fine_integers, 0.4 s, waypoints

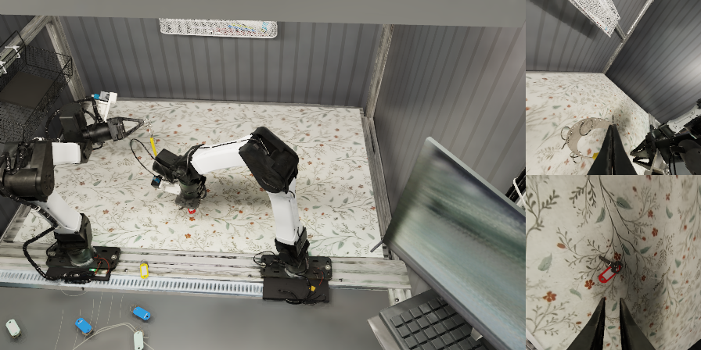R 183 15 67, 34 13 -93, 93 -19 31, 20. L 333 181 238, 47 -88 -4, -72 -40 57, 1. Camera -612 -248 1045, 68 4 -73, 6 -100 0
18273,1478,6724,22723,19182,5227,1991,33319,18075,23824,16795,-4104,11051,121

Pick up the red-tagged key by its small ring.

18583,1872,7130,22589,19124,5789,1898,33363,18038,23835,16850,-4086,11064,0
